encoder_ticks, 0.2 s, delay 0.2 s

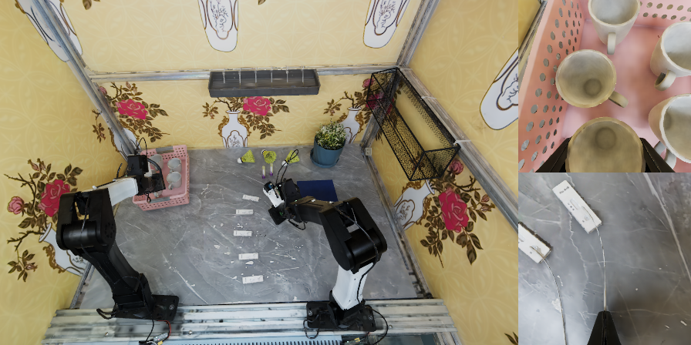R joints 26 104 52 -6 -8 -11, 357 -104 28, 43 35 -83, 64 -77 1, 1. L joints 10 103 61 -11 -7 -8, 438 401 74, 57 22 -79, 36 -93 0, 61. Camera -141 -87 878, 63 5 -77, 5 -100 -3
2348,3227,2636,1980,1955,1923,1,2163,3225,2745,1922,1972,1955,61

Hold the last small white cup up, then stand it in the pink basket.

2347,3249,2639,1984,1951,1918,0,2165,3239,2737,1944,1972,1956,57
